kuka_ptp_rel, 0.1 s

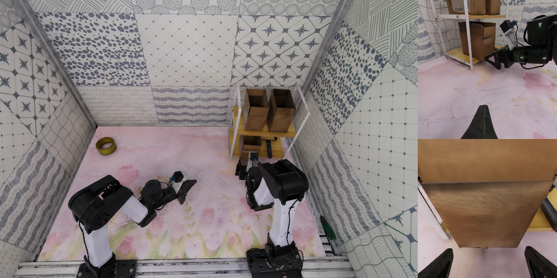R joints 9 112 22 75 15 4, 408 -285 58, 95 -11 -27, -12 -99 0, 82. L joints -40 109 26 76 21 4, 288 -16 114, 48 -87 -10, -88 -48 0, 0. Camera -133 -28 888, 64 -7 -76, -7 -100 2

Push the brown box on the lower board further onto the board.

R: PTP_REL {A1 -0.04, A2 0.10, A3 0.01, A4 0.12, A5 -0.18, A6 -0.05}
R: GRIP(69.3)
